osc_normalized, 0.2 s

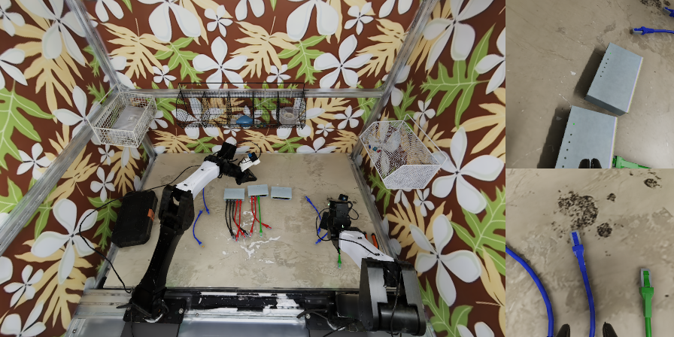R 329 -351 70, 60 -24 -76, -37 -93 0, 25. L 514 -19 103, 11 -77 -62, -93 -30 20, 0. Camera -97 -48 886, 65 4 -76, 4 -100 -2

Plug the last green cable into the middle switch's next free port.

[-0.025, -0.082, 0.003, -0.004, -0.004, -0.030, 0.48, -0.004, -0.007, -0.007, 0.009, 0.006, 0.009, 1.00]
